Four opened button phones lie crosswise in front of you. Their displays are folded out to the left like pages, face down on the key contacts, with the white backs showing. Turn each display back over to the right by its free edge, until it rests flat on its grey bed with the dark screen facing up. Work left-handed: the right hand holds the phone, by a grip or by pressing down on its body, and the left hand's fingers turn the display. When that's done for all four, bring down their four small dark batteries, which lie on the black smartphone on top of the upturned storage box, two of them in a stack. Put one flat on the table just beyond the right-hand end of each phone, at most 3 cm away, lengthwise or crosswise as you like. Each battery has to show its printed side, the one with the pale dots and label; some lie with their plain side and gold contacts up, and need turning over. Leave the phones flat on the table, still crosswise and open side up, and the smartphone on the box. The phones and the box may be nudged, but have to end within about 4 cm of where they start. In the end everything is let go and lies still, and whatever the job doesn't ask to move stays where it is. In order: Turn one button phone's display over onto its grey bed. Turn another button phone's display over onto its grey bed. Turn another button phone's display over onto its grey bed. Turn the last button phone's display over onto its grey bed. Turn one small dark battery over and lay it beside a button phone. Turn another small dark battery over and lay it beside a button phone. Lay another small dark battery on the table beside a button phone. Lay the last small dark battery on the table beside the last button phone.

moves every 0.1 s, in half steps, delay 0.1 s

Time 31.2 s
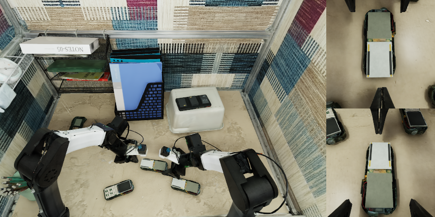C550 R508713339424563512517501599079 L477712344554583488482497402000

R494524497 L497528506501496501500
R494518497 L497528506502496496500
R496516496 L496532501499496490500
R497516494 L496528496498496491500
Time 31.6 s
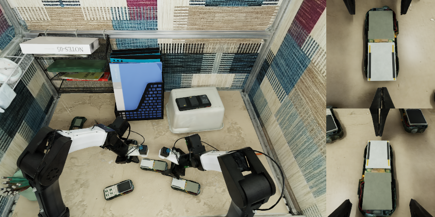C550 R508715340423563513517500598079 L478714344555583488482498402000

R497518494 L497518500499496493500
R497514494 L497510503
R499508496 L497508503
L494510500
